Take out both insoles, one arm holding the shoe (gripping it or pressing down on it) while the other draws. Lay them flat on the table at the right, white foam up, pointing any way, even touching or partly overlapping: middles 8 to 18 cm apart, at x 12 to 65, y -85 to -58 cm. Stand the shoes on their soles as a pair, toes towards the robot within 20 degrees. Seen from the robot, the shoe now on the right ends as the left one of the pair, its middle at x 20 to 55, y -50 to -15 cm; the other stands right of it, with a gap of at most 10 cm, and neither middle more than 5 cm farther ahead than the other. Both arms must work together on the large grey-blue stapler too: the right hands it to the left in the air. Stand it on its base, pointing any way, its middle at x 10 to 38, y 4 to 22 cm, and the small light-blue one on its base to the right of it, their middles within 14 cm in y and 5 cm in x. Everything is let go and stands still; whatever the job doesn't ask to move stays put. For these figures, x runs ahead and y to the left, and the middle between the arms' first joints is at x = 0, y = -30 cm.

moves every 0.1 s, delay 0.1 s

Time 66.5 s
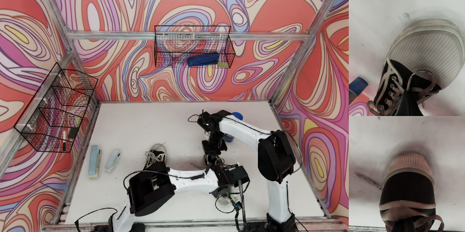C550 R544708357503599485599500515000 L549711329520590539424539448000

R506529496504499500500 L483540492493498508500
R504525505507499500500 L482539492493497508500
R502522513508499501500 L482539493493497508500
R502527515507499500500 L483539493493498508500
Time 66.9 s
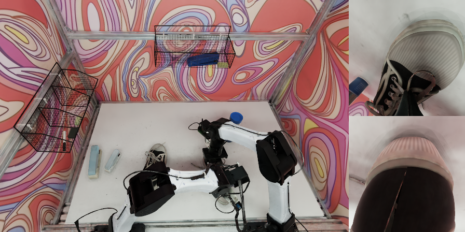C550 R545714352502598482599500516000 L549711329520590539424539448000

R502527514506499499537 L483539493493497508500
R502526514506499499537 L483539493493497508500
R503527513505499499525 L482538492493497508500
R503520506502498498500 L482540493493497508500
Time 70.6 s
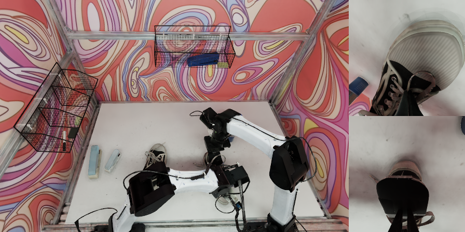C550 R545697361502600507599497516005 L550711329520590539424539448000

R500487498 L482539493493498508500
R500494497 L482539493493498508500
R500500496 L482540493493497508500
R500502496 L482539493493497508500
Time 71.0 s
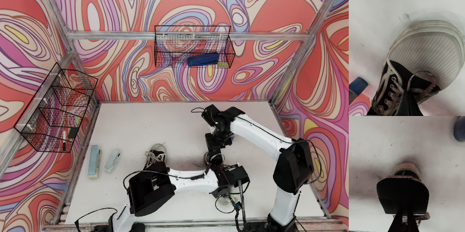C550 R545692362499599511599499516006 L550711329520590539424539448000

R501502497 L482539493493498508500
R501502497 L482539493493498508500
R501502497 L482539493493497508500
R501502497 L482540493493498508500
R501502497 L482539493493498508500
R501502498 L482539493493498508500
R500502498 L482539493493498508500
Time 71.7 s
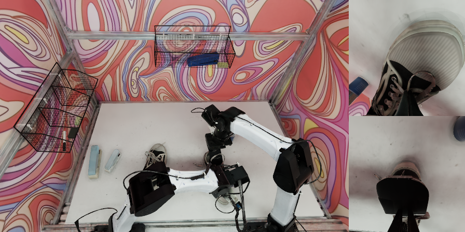C550 R545692362500599510599499517006 L550711329520590539424539448000

R500502499 L482540493493497508500
R500502499 L482539493493497508500
R500502499 L482539493493498508500
R500502499 L482539493493498508500
L482540493493497508500
R500502499 L482539493493497508500
L482539493493498508500
R499498506507500501495 L482539493493498508500
R499494514513501502495 L482539493493497508500
R499487522521501503495 L482540493493497508500
R497478530528500504495 L482540493493498508500
R495469539533500505495 L482539493493498508500
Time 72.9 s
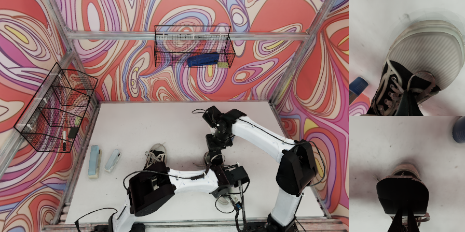C550 R545692362498599516599499517006 L550711329520590539424539448000

R494463546536500505495 L482539493493497508500
R493457551537501505495 L482539493493497508500
R494454551537502505495 L482539493493498508500
R495460543530502504495 L482540493493497508500
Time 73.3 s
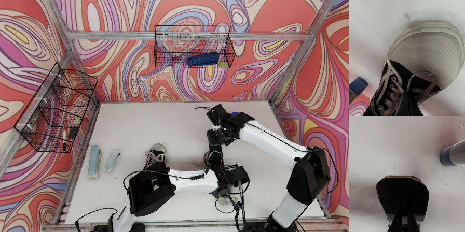C550 R544684372493590543598499518006 L550711329520590539424539448000

R496456539528502503495 L482540493493497508500
R497451538528502503495 L482539493493498508500
R498446537528503503495 L482540493493498508500
R498439539530503505495 L482539493493498508500
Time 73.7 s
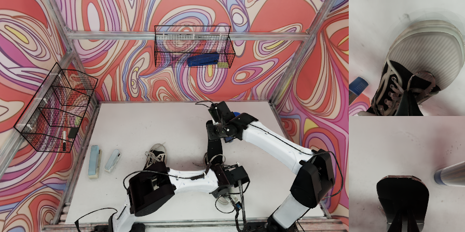C550 R543679378491583555598498519006 L550711329520590539424539448000

R497433540531503506495 L482540493493497508500
R497434538530503506495 L482539493493497508500
R498440539529503506495 L489526497495497505500
R500447539528503506495 L495513501498497501500
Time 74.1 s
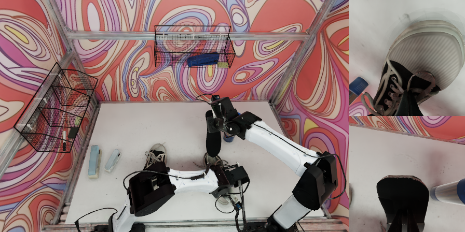C550 R542669385488572569598497520006 L550711329520590539424539448000

R501454536525503506495 L499506503499497499500
R501460536524503506495 L502492505500496497500
R500467535523503506495 L505478508501496495500
R500473533522502506495 L507469509502495494500
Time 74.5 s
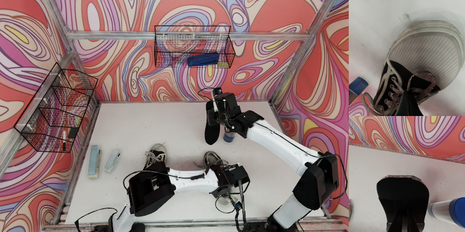C550 R542661394485559580598497520006 L549710329519590538423538448000

R500477536522502506495 L501460512502490492500
R499478540524502506495 L491458513501486492500
R497478544525501506495 L476464514499479492530
R496479545525500506495 L467466516499473490530
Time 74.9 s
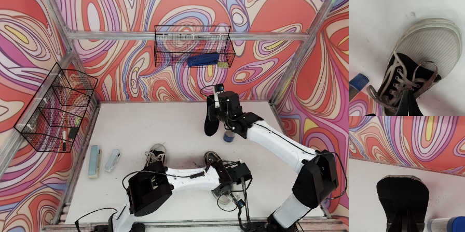C550 R543659401484548586598497520006 L548706329517591538426538444005

R503479544526501507495 L463469517499469489540
R511477541526502507495 L459477515498468490540
R524478535525503507495 L462484513498470491540
R533477530523504506495 L466487512498472492535
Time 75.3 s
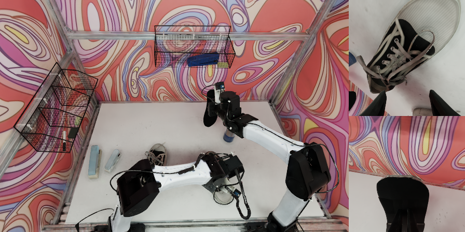C550 R545660412484535592598496519006 L538700332513592538444538426066

R538478525522504506495 L470486512499474492520
R539479523521505505495 L473485511500476492508
R539481520520504505495 L474485511501476491500
R539483519519504504495 L474486510501477492500
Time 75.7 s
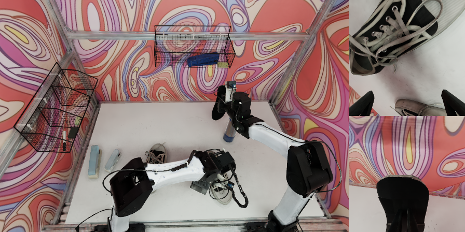C550 R559660418488524596599496513006 L530700334506593536462535415092

R529483515517503504495 L480486509501481492500
R530483513515503503495 L481487509501481492500
R533483511514502503495 L480487509501481492500
R539485510514502502495 L477488509501479492500
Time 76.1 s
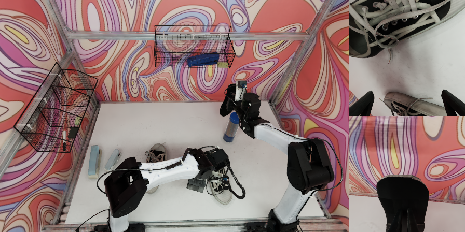C550 R571660423492516598600497509006 L523699335502594534478534408092

R533487509512502502495 L481488509501482493500
R533489508511502502495 L482488508501482493500
R533489507510502502495 L481489508501481493500
R537490506510501501495 L478489508501480493500
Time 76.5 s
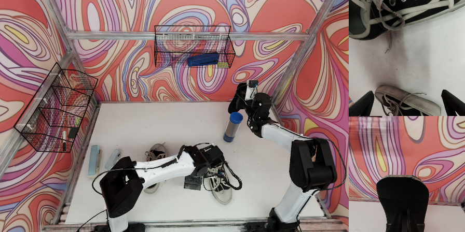C550 R583660425495513599600498506006 L518699336500595532491532406092

R532491505510501501495 L481488508502482493500
R534492505510502501495 L482488508502482493500
R534492506509501500495 L482489507501481493500
R538491507509501500495 L479490507500480493500
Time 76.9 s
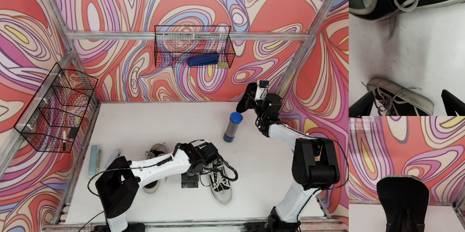C550 R595661426497511599600499503006 L513698337497595530505530405092

R531490506509501500495 L482491507501483494500
R533488507510501500495 L482490506502482494500
R533485508511500500495 L482491506502482494500
R538484509512500499495 L479491507501480494500
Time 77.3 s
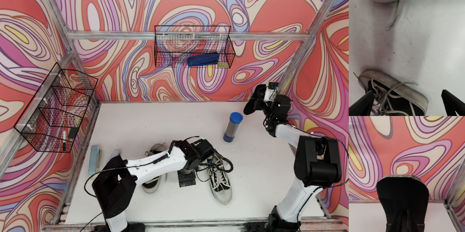C550 R607664427499512599600500501006 L509698338495596526520527406092

R532481509512501499495 L482490507502483494500
R534481509512500499495 L482490507502482494500
R534481510512499498495 L482491506501482494500
R538483511512499498495 L480491506501480494500
